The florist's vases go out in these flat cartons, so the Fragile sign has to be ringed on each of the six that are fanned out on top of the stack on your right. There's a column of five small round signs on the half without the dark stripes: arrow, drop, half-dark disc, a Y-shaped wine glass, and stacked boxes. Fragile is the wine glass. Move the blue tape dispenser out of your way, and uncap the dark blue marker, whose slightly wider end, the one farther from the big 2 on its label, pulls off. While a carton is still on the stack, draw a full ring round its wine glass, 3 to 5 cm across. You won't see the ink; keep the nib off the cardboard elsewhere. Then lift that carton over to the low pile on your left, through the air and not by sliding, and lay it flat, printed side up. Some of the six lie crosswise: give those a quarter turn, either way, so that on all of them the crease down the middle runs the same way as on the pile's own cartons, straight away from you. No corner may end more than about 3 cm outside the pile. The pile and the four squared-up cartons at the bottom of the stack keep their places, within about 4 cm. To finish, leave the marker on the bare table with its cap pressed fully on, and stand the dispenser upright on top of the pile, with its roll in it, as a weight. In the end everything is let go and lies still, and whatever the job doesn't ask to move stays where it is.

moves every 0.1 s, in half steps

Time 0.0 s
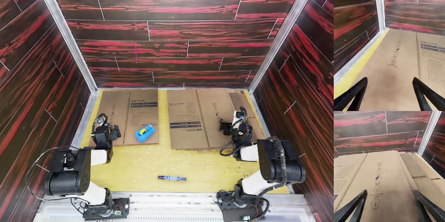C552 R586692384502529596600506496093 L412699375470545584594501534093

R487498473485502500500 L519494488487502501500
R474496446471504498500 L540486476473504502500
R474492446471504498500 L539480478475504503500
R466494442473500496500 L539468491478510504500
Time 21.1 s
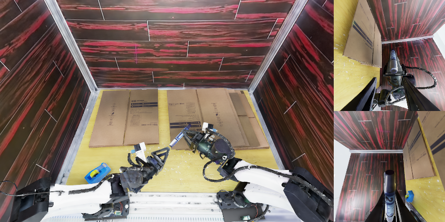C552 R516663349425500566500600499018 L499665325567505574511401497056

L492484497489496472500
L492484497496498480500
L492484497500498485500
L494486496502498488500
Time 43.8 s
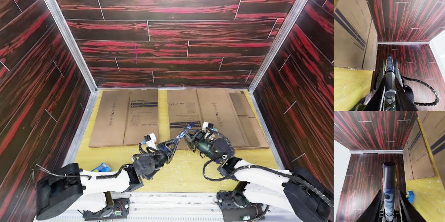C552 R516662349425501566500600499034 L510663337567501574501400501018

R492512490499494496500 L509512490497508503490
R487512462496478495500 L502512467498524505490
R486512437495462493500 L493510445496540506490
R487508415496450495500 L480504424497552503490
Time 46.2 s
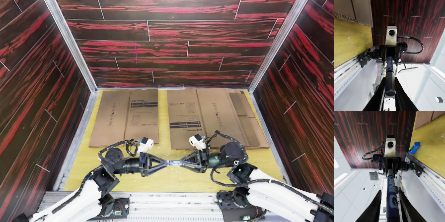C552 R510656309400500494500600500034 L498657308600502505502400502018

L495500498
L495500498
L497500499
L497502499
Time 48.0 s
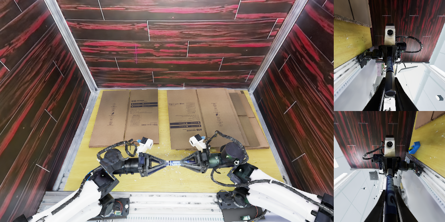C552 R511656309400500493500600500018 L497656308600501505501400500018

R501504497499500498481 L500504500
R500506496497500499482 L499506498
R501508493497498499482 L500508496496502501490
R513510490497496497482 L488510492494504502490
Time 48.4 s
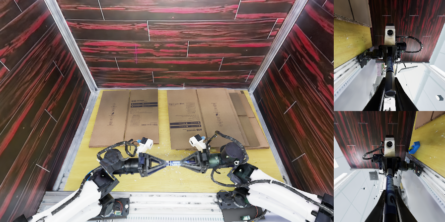C552 R511656309400500493500600500018 L497657308600501505501400500018

R523510489497494497490 L478510489494506502490
R532510489497494497490 L470510488494506502490
R537512490497494497490 L468512489493506505490
R538522487496492495490 L469520487490508508490
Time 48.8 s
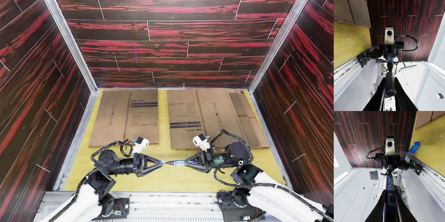C552 R515654309400500493499600501018 L492656308600499505499400498018

R536532483493490492490 L470528484488508509490
R542548487493490483490 L464540486489508515490
R551560493492492475490 L461550490489506522490
R557552503499498466490 L467560498491504536490
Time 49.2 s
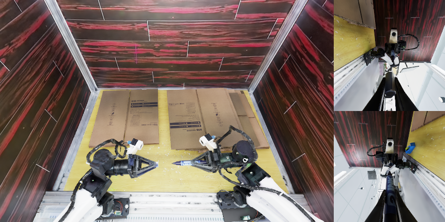C552 R522657310400506495505600503018 L486661308600506507506400500018

R556534506505500459490 L477562501493504546490
R554514511513500456490 L483552507496506553490
R553516513511500452490 L483556511496504555490
R554522517509502451490 L479562517497500557490
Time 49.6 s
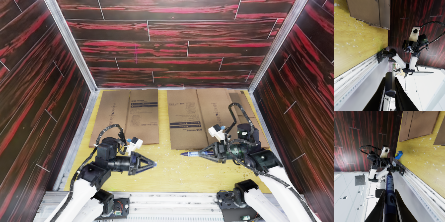C552 R530654319404526504527596512018 L484668311595530505530405502018

R555520519510504451490 L477562518498498559490
R558518520513506452490 L478558520500498558490
R558514526513508452490 L478554522500498558490
R559512528511510452490 L478552520499498556490
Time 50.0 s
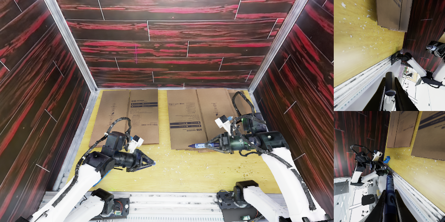C552 R538653327413547513549585519018 L482677316583556505556417504018

R558512533509512451490 L478550520499498556490
R559510535509514451490 L477550522497496557490
R560508536509514451490 L477550522497496557490
R563506539509516453490 L475548523497496557490
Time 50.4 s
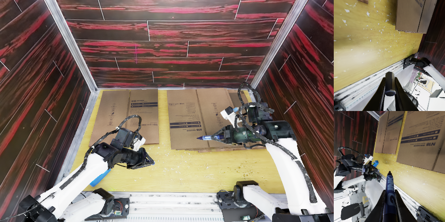C552 R546651335427564525569569523018 L480685319565576504576435505018

R563506539509516453490 L475546523497496557490
R564506541511518452490 L477544522497496557490
R564504541511518452490 L478544522496496555490
R564502541511518452490 L481542518495498552490
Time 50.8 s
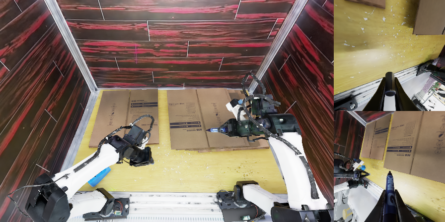C552 R554649343446576537584549523018 L479693323543590503590457504018

R565500543511518452490 L487540516493498548490
R555500541512514459490 L483542517494496550490
R543496537509512464490 L479542517496494553490
R540496536510510466490 L473540517496494555490
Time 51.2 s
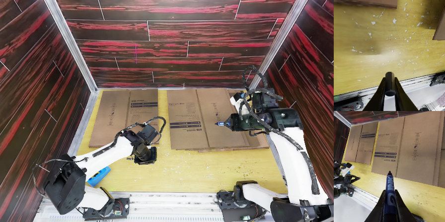C552 R562648349465582546594529520018 L479701326522598500598478503018

R538496536513512467490 L472536516497494551490
R539498534512512470490 L470528512497492546490
R529500523508508477490 L473514507498492533490
R526500522505508481490 L476504499499494524490
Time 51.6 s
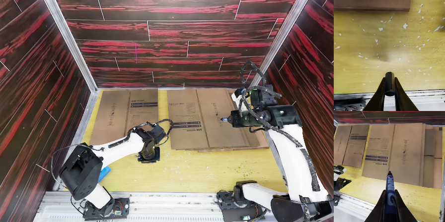C552 R567647354478583551597514518018 L478706329506600500600494503018

R523500519506506483490 L479496496498494516490
R520498518505506485490 L484494493497494514490
R518498519506506487490 L486494493496496512490
R516498517506506487490 L486496493496496510490
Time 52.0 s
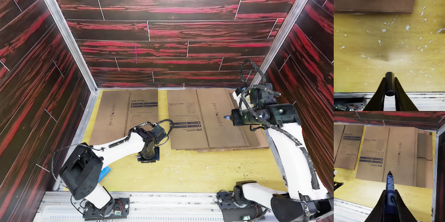C552 R569646356486583554598506516018 L477705329503600501600497504018

R516500517506506487490 L488498492495496509490
R515500516506506487490 L488500492497496508490
R512500513503504492490 L493500494
R507500508502504495490
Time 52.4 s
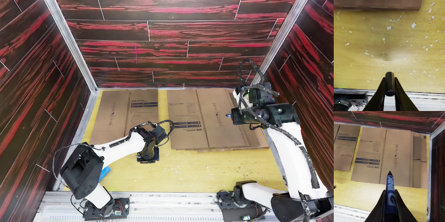C552 R571646358491582556599501515018 L476705328499600500600501506018

R504502505
R502502506
R500502504
R500502504
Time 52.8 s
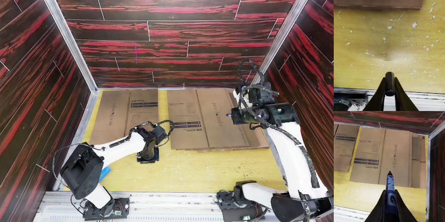C552 R571646358492582556599499515018 L476705328499600499600501506018

hold
hold
hold
hold
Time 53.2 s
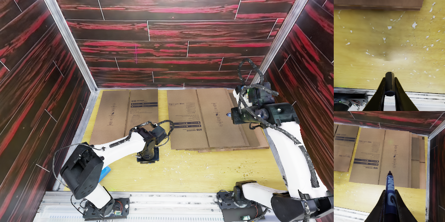C552 R571646358492582557599499515018 L476705328499600499600501506018

hold
L507516508503502497490
L512534514506502493490
L509548512505500496490
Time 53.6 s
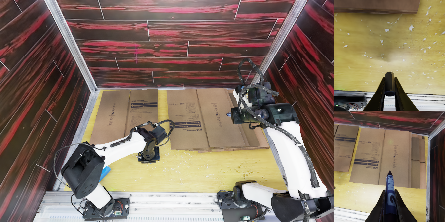C552 R571646358492582557599500514018 L477707329501600501600499506018

L500558500
L493550494
L493540494498502501490
L494530496
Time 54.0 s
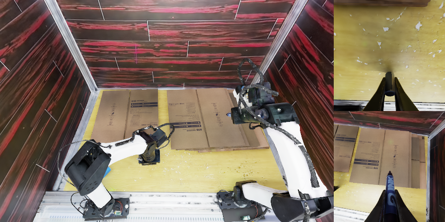C552 R571646358492582557599500514018 L477713329501600501600499506018

L493530494
L490524491497500503490
L487518488495500504490
L487514490495500504509
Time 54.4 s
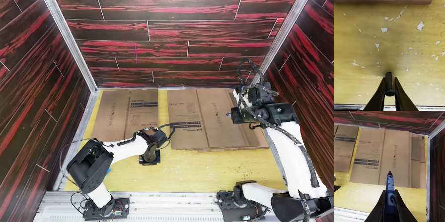C552 R571646358492582557599500514018 L477715329501600502600499506018

L489512489
L489512489497500503516
L490512491497500503515
L483510485495500504525
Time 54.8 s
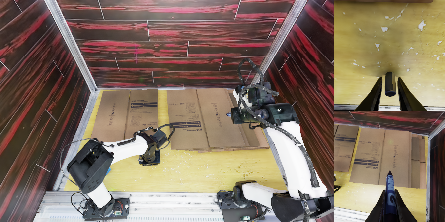C552 R571646358492582557599500514018 L477715329500600501600500506036

L480510482492500507517
L487478490495500504509
L497444499500500500500
L501444502
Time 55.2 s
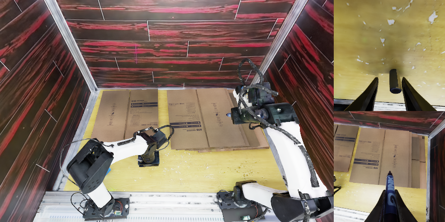C552 R571646358492582557599500514018 L475714328498600499600502506049

L507426508507502495500
L506418504507502497500
L522424513516508498500
L539434523527514498500
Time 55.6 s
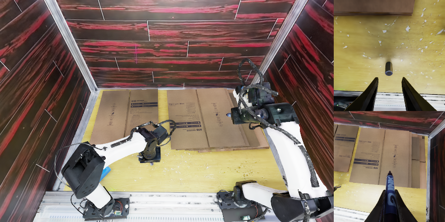C552 R571646358492582557599500514018 L479704330500600504600500503049

L552452533538520498500
L559460541543520496500
L566462553551520493500
L575458565556522490500
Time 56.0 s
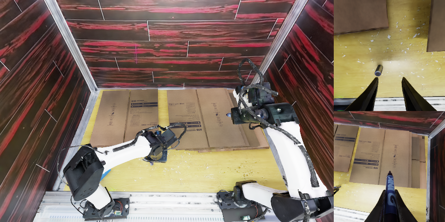C552 R571646358492582557599500514018 L487701332500598521600501491049

L581456569558522490500
L585454572558524490500
L585456572558524490500
L586458571558524490500
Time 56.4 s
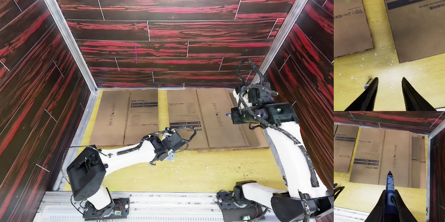C552 R571646358492582557599500514018 L498697339508590543598502479049

L586456569558524490500
L588456568558524490500
L586456565558524490500
L585456563558524490500
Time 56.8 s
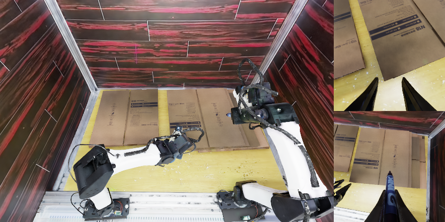C552 R571646358492582557599500514018 L510694347517576562594506467049

L583456562559524491500
L582456560559524491500
L583454557560526489500
L587450556560526489500
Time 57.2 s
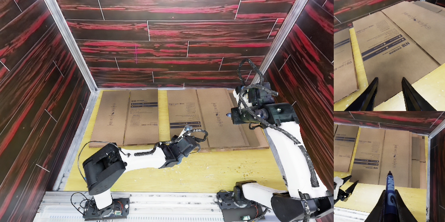C552 R571646358492582557599500514018 L521692354527559576589514457049

L564452541562542525500
L543454528562556564500
L523456514566566594500
L514466509566570611500
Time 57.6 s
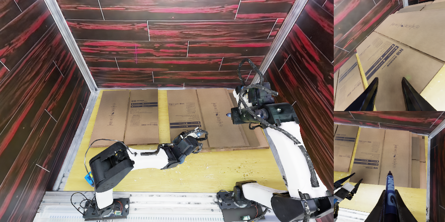C552 R571646358492582557599500514018 L526689358533549581565551443049

R500512526503500501490 L511474506560566607500
R500526554507502501490 L510480504553560601500
R501536577510502503490 L508482503550554592500
R502522564510502503490 L508482503536540563500
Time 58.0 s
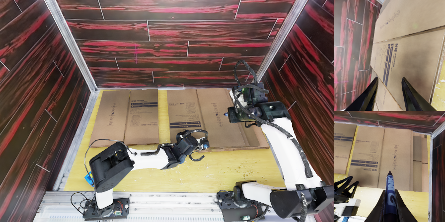C552 R571652364493583555599500514018 L526689358533547582512584447049

R502520564512504502490 L510496503525524535500
R504526565509504501490 L510510503514514514500
R507538566505504502490 L510518503510508503500
R509548572503506501490 L510526503508504499500
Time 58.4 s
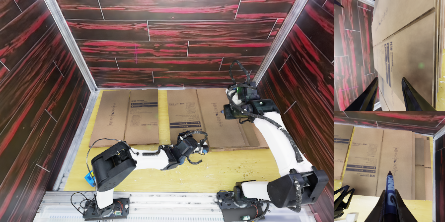C552 R570659373493583556599500513018 L526692358533547582496587451049

R510550574503506501490 L510524504507504495500
R508544570504506500490 L512518504507502491500
R510548569503506501490 L510514503505502491500
R513548564501506502490 L510510503505502491500
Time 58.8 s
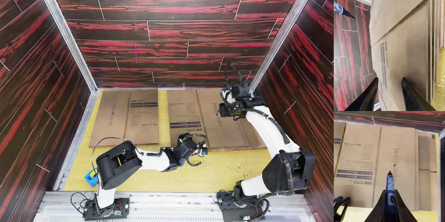C552 R570669382494584553599499512018 L526696358533546582496588452049

R513546559500508500490 L506516500502502495500
R511530543501506502490 L506516498
R510522537503506501490 L503520497497504499500
R511516534503506501490 L500524496
